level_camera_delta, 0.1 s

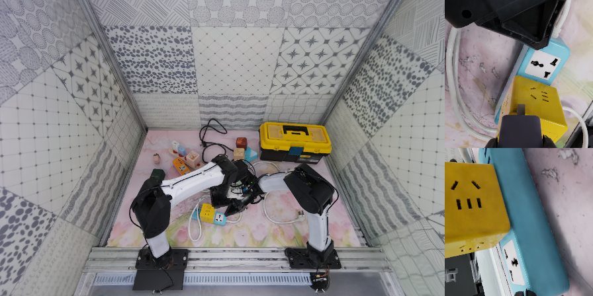R 30 830 289, -75 42 -50, 33 91 26, 0. L -17 732 301, -14 99 -5, 17 -2 -99, 28. Camera 868, 1 78 63, 100 -1 0

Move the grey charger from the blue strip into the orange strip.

R512527497501501489500 L451478538499440505472
